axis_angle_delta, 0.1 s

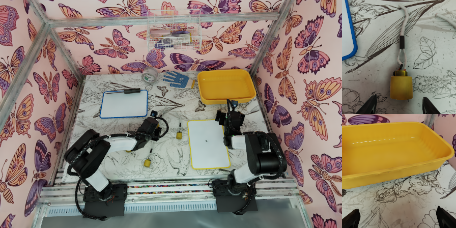R 374 -338 89, 87 -26 -41, -26 -96 5, 93. L 318 75 39, 64 -23 -73, -35 -94 -2, 57. Camera -150 -9 974, 51 -1 -86, -4 -100 -1

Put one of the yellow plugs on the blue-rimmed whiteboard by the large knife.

left position: 0.9 -0.6 -0.5; rotation: -0.61 -0.73 0.31 2.3; gripper: 5.6
